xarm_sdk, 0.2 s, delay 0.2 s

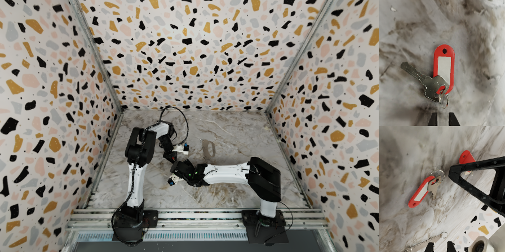R 246 74 75, 69 17 -70, 53 54 65, 12. L 289 136 25, -46 -34 -82, -88 8 46, 11. Camera -144 77 874, 64 -3 -76, -1 -100 3
right.set_servo_cartesian([246.5, 74.3, 75.3, 136.9, 16.6, 120.7])
right.set_gripper_position(112)
left.set_servo_cartesian([289.1, 136.0, 24.5, 150.5, -19.6, -84.1])
left.set_gripper_position(101)

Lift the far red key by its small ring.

right.set_gripper_position(114)
left.set_servo_cartesian([290.7, 133.9, 29.4, 143.5, -23.8, -66.0])
left.set_gripper_position(90)
